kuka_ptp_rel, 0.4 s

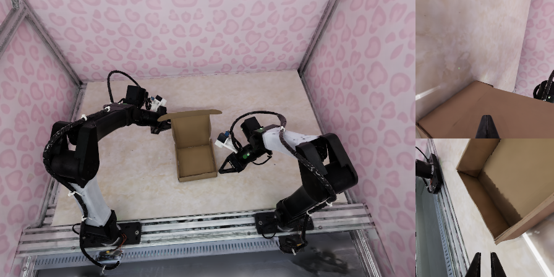R joints 18 90 44 -40 -53 -23, 187 -101 74, -23 76 -60, 59 -39 -71, 11. L joints -15 110 73 -24 53 -35, 379 65 115, 8 -84 -54, 6 -53 84, 0. Camera -128 -24 857, 50 -3 -86, -7 -100 0

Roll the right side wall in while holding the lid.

R: PTP_REL {A1 -1.99, A2 2.18, A3 -3.98, A4 10.87, A5 -6.37, A6 17.32}
R: GRIP(0.0)
